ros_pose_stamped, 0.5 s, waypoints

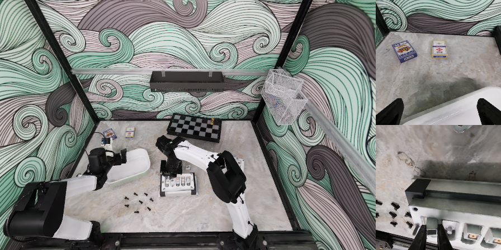R 263 24 81, -10 23 -97, 2 -97 -23, 14. L 392 309 114, 90 1 -43, 4 -100 5, 91. Camera -123 -65 854, 69 -1 -72, 0 -100 1
right_pose: {position: {x: 0.2631, y: 0.0236, z: 0.0808}, orientation: {x: -0.992, y: -0.013, z: 0.047, w: 0.118}}
right_gripper: {position: 0.0139}
left_pose: {position: {x: 0.3924, y: 0.3087, z: 0.1137}, orientation: {x: 0.846, y: 0.030, z: 0.532, w: 0.011}}
left_gripper: {position: 0.0908}

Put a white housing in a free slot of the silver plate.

right_pose: {position: {x: 0.2623, y: 0.0291, z: 0.0759}, orientation: {x: -1.000, y: -0.025, z: -0.004, w: 0.016}}
right_gripper: {position: 0.0000}
left_pose: {position: {x: 0.3925, y: 0.3087, z: 0.1138}, orientation: {x: 0.846, y: 0.030, z: 0.532, w: 0.011}}
